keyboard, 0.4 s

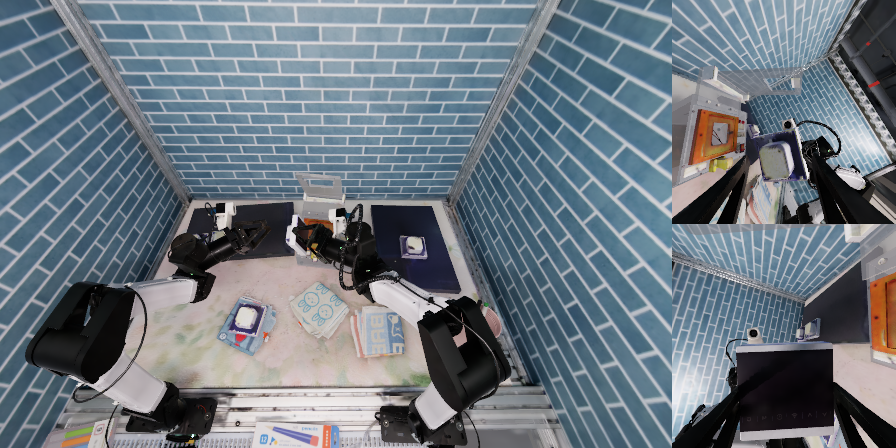R -86 563 422, -87 13 48, 26 94 22, 87. L -192 541 441, 85 -16 50, 9 -89 -44, 66. Camera 800, 1 77 64, 100 -1 0

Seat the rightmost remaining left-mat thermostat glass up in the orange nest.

R> d12 f11 w13 e6 l16 x40 L> a5 r16 w25 i15 e1 j7
